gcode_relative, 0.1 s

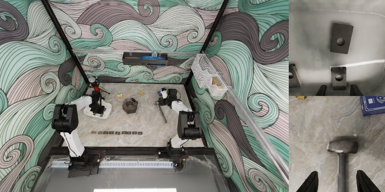R 400 -302 122, 65 20 -73, 16 -98 -13, 45. L 375 247 41, 9 -2 -100, -27 -96 0, 30. Camera -146 -61 882, 62 -10 -77, -12 -99 3

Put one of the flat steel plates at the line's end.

T1 G91 G1 X0.0 Y0.0 Z0.0 A0.0 B0.0 C0.0 S45.0
T2 G91 G1 X-0.3 Y0.1 Z-3.1 A0.0 B0.0 C0.0 S29.3
